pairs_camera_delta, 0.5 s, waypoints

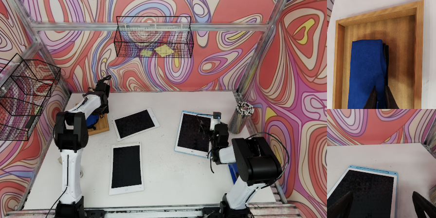R 248 74 947, 1 -53 85, 100 3 1, 91. L -393 19 1050, -46 29 84, 87 -4 49, 9. Camera 865, 1 -64 -77

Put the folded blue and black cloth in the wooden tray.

R: position x=+0 y=+0 z=+0 | L: position x=+2 y=+7 z=+9 rotation rx=+0.4 ry=-0.9 rz=-0.9 grip=-9
